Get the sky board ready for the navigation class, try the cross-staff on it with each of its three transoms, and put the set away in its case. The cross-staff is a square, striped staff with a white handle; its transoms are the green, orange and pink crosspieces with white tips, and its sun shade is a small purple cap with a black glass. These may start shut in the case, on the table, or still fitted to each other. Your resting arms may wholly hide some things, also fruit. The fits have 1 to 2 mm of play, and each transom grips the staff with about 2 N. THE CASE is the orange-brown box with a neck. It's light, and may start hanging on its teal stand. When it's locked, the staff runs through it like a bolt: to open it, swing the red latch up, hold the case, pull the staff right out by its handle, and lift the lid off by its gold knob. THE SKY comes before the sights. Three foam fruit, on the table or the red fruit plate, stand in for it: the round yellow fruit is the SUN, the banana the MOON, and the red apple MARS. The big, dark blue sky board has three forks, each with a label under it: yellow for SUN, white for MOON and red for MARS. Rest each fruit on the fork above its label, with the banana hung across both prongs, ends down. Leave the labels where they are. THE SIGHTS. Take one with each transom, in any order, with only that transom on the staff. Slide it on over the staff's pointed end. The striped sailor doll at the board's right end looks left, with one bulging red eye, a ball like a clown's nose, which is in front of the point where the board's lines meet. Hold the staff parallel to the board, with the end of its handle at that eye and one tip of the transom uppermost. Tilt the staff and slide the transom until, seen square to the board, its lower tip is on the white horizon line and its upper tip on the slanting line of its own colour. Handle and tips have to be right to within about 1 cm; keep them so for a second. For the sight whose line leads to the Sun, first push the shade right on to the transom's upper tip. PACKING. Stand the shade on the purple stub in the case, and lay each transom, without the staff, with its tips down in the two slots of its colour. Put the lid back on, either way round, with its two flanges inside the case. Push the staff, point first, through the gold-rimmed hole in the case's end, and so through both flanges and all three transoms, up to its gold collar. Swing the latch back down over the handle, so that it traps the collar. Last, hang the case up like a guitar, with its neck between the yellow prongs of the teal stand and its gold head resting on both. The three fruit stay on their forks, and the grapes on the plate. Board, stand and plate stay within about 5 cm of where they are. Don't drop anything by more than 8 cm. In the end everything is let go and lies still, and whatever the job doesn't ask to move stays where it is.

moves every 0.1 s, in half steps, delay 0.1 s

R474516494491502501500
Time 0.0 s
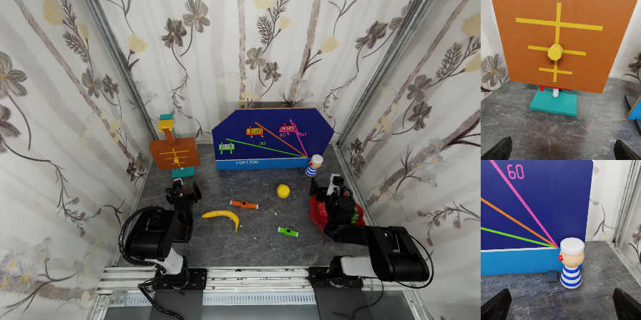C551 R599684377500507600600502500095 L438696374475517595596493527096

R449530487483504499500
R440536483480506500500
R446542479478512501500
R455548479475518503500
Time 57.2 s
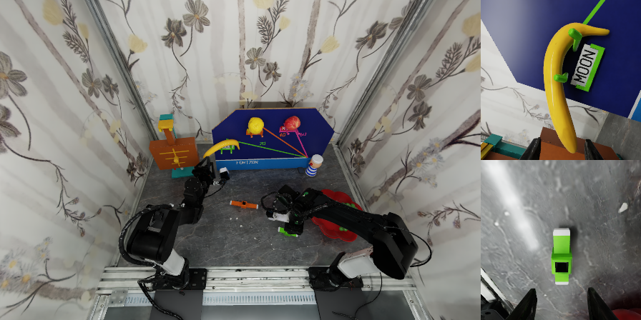C551 R559708327501600499529500596046 L469670390519493598530595501041

L422514500500480515500
L415518506499480519507
L419522507499482519507
L420530510496482520500
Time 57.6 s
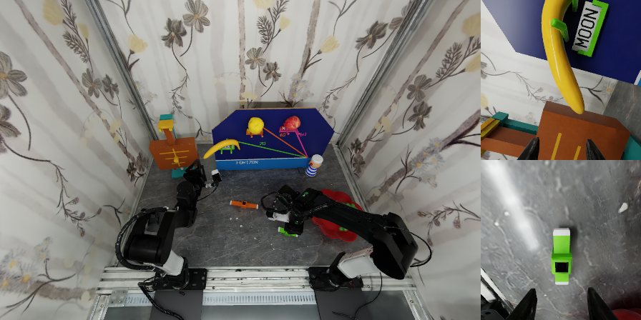C551 R559708327501600499529500596046 L454673390506495600523597503047

L447526508496488516500
L447526508495488517500
L442524508497488518500
L426528510496484520500
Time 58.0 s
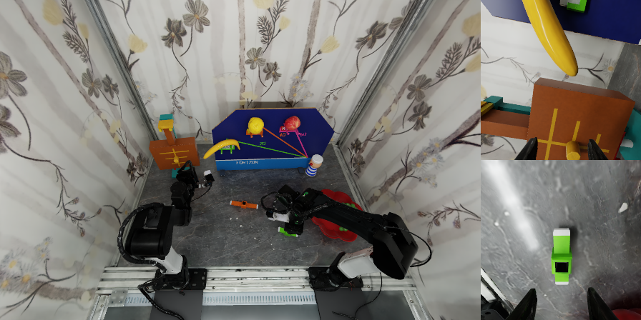C551 R559708327501600499529500596046 L446678391499499600516599501047

L442522510497488516500
L453514508498490514505
L461504510501494513505
L461502510502492512500
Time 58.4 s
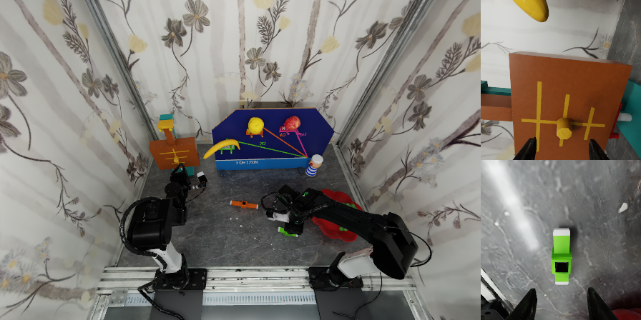C551 R559708327501600499529500596046 L436684391491503600509600497050

L465500511502494512500
L473494513502496510500
L477490514505496509500
L479488515505496509500
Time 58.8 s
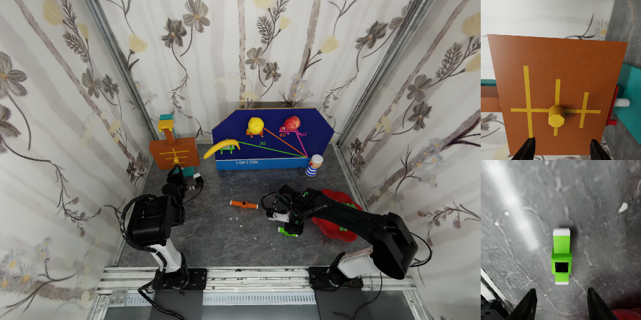C551 R559708327501600499529500596046 L430687391487505599505600495052

L481488514506496507500
L479488513504496506500
L478488512504496506500
L480486511504496506500
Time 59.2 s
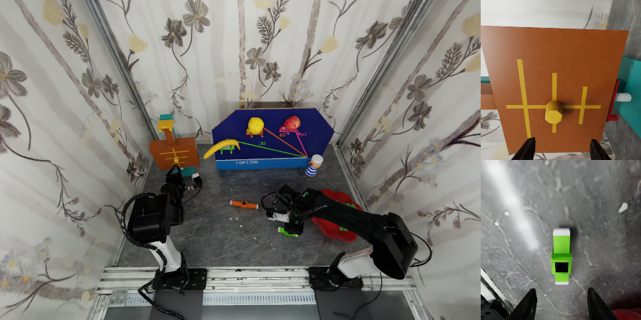C551 R559708327501600499529500596046 L428688392485505599503600495052

L486488512505498504500
L494486510
L494486510
L494484510
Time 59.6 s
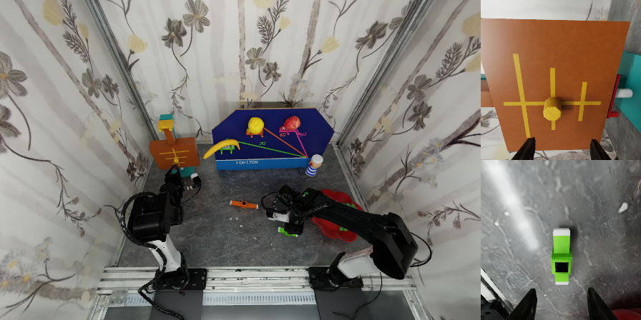C551 R559708327501600499529500596046 L427688392484505599502600495052

L494484510
L496486509
L498492506
hold
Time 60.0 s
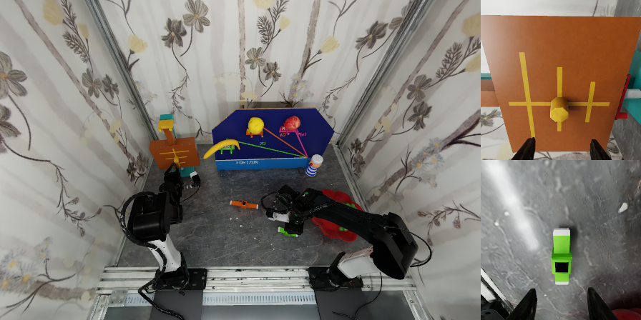C551 R559708327501600499529500596046 L426686393484503599501600497052

hold
hold
R501522498
R501538498
R503552497
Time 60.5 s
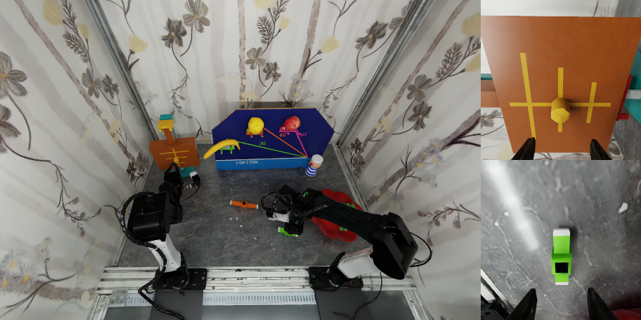C551 R559708327500600500529500596046 L426686393484503599501600497052

R503544499499502497500
R499542502
R497538503
R499538502
